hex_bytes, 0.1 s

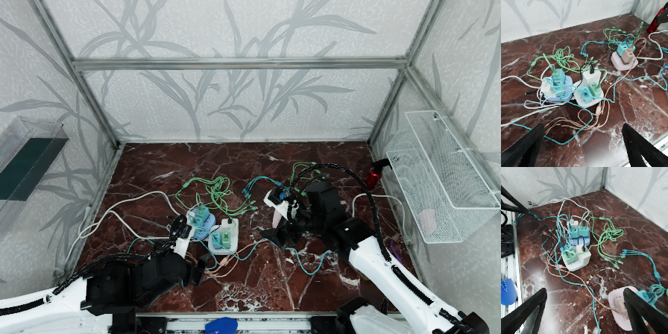R 52 676 369, -74 56 37, 45 1 89, 93. L -163 699 292, 34 58 74, 91 1 -42, 94. Camera 889, -1 77 64, 100 1 0

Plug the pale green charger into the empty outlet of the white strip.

8008008008087F68010007F47FF7FD8037E981E003
